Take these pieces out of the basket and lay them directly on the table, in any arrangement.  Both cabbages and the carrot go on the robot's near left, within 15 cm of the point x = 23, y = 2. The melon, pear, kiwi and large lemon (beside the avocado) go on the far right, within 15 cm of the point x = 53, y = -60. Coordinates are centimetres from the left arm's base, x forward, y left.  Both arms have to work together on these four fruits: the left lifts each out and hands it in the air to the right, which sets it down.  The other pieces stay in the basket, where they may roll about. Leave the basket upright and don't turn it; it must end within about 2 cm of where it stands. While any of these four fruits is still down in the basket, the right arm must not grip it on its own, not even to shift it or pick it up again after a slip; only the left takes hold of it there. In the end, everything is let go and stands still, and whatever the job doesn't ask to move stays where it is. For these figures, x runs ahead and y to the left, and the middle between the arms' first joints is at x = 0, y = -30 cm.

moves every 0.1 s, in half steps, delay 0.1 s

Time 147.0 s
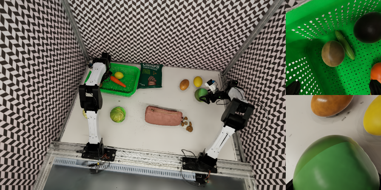C560 R615734387442571539570520568089 L431723408466592518556505583094

L502490500
L502490500
L500490500
L502490500
L502490500
L502492500
L502492500
L502494500
hold
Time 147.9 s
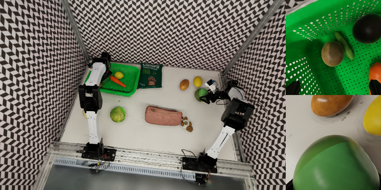C560 R615734387442571539570520568089 L431722409466592519556504583094

hold
hold
R502502500500500498514 L496508500498500500468
R502502500500500498505 L492514501498500500468
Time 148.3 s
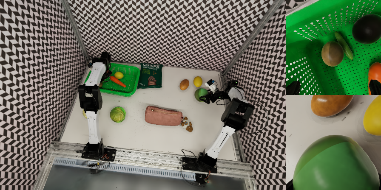C560 R615734387442571539570520568089 L431721409466592519556503583086

R504498498 L486524503498500500484
R506488497 L482536504
R514470495 L480554506
R517460490 L480566506
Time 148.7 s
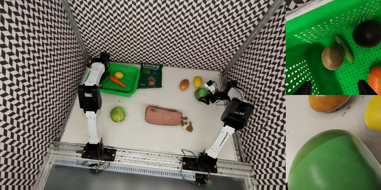C560 R615736387442572538571522567092 L428722409465592520554502584063

R525438491506500499500 L483570510
R525424493508498499500 L485572512496504500500
R520418496508498499500 L487576509494506501500
R508434495508496499500 L492570505492506499500
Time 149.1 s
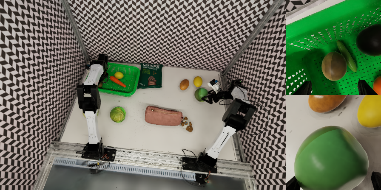C560 R619731386443572538572522566092 L425727411465591522554501584063

R501442492506496499500 L494568503490506499500
R501444492506496499500 L496568502490504499500
R506440495508496499500 L496572498488504499500
R508442497510498499500 L495574494486504499500
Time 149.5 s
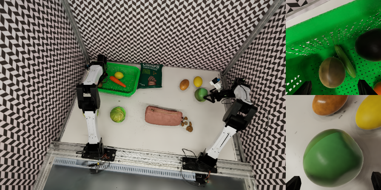C560 R620727385442573537571523566092 L424728412465591524554498584063

R506448495508498499500 L495572494486504499500
R504450496508496499500 L495570494486504499500
R504448498508496499500 L497568492486504499500
R504450500508496499500 L499568492486504499500
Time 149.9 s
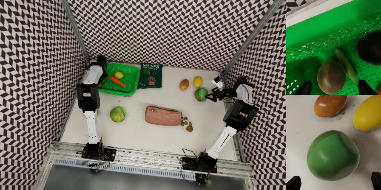C560 R622723385442573538571522566092 L423731413465591524554498584063

R502462496506498499500 L499566490486504499500
R500472496506498501500 L501562490486504499500
R498478496506498501500 L501560488486504499500
R498478498506498499500 L501560488486504499500
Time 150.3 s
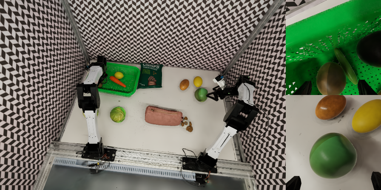C560 R622720385443573538571522567092 L423732413465591524554498584063

R498478498506498499500 L501560488486504499500
R498478498506498499500 L501552488486504499500
R498478498506498499500 L499530494492504501500
R500480500506498499500 L500506500
